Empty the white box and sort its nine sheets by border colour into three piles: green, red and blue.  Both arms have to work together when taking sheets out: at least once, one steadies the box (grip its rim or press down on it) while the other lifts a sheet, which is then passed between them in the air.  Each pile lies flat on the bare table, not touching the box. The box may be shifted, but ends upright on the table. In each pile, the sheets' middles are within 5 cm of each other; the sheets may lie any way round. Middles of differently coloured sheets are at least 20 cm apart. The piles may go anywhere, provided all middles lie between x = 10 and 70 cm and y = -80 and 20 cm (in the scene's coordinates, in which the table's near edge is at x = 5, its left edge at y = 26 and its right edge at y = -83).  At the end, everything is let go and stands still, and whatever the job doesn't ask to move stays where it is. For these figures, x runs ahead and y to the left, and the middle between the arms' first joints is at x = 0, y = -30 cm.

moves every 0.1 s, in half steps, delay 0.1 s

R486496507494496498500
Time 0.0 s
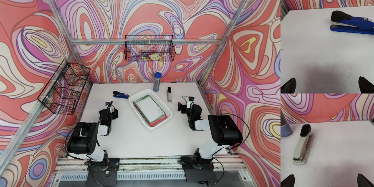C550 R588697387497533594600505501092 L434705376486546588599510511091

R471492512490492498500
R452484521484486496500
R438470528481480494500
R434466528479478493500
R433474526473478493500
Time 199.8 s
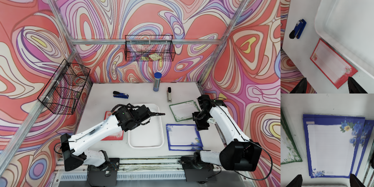C550 R593686333500600499501499400070 L483662336490581558547555431060

hold
hold
hold
hold
hold
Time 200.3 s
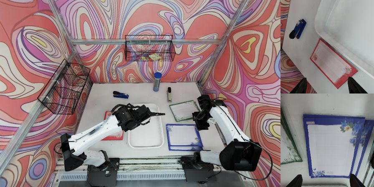C550 R593686333500600499501499400070 L483662336490581558547555431060

hold
hold
hold
hold
hold
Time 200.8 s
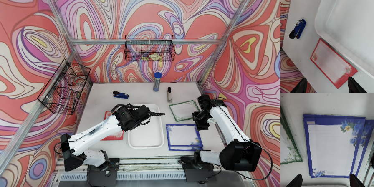C550 R593686333500600499501499400070 L483662336490581558547555431060

done
